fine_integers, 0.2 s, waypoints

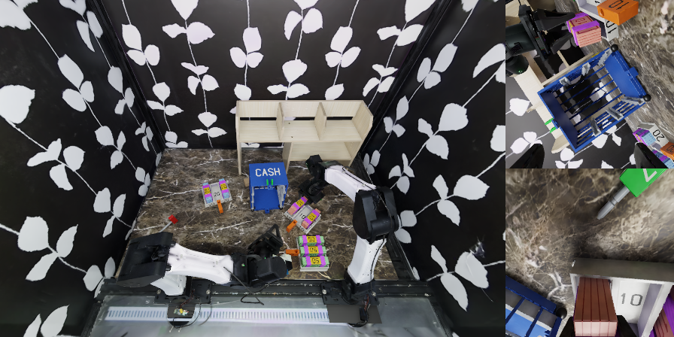R 359 -179 65, 3 23 -97, -74 -64 -17, 31. L 168 -7 151, 90 -29 -32, -12 54 -83, 74. Camera -134 55 883, 64 0 -77, 1 -100 1
35922,-17856,6538,-26642,11961,993,3133,16765,-688,15095,-7473,18693,-9207,7418

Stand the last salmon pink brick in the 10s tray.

35900,-18031,6520,-26727,12011,937,1598,16768,-676,15095,-7484,18675,-9192,7440
